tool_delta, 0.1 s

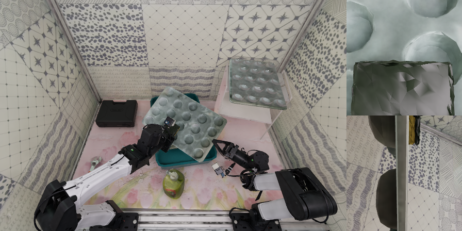R 192 672 400, -82 -14 55, -12 -91 -40, 4. L -21 659 441, 42 48 77, 82 17 -55, 51. Camera 884, 0 77 64, 100 0 0

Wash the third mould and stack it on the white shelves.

R500504500498500498496 L489540501502497498496
